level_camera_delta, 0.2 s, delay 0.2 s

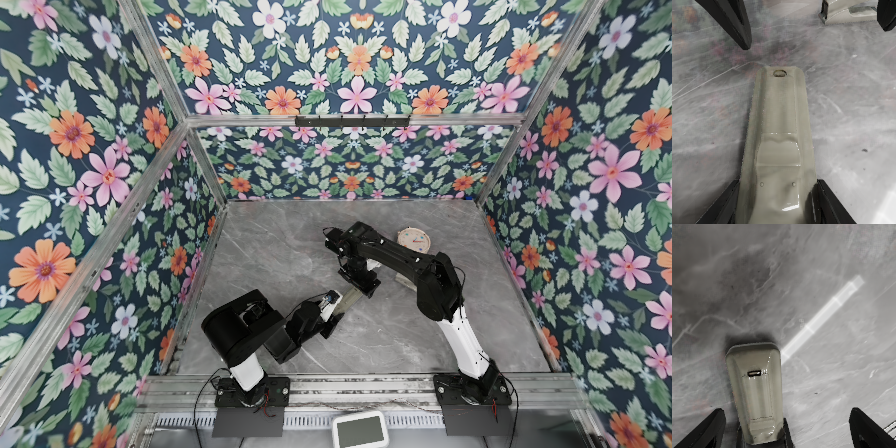R 76 827 412, 12 99 -11, 68 -16 -71, 85. L -4 887 359, 60 52 60, 71 0 -71, 49. Camera 901, 0 77 64, 100 0 0

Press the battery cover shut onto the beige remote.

R534462472495501499501 L501487501500500500457
